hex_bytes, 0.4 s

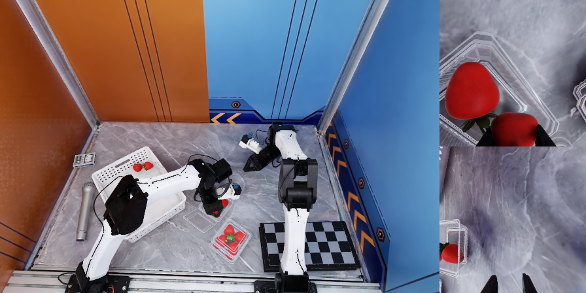R 107 840 576, -63 77 -3, 54 47 70, 23. L -26 881 409, 18 97 -13, 30 -18 -94, 36. Camera 920, -1 77 64, 100 1 0

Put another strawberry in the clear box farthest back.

800800800800800800C3E800805803800800800BA7
